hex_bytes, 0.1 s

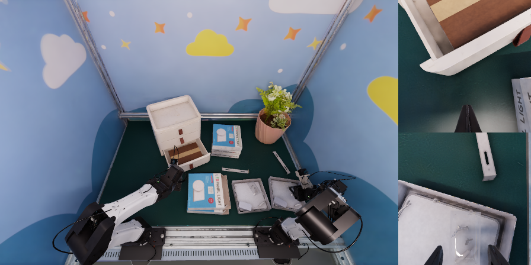R 522 844 341, -10 79 60, 99 0 16, 48. L -124 823 377, 4 80 60, 99 4 -12, 0. Camera 897, 1 76 65, 100 -1 0

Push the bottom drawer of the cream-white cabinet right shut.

7FC8008028008008007E282484C8558107CE7E2FFF
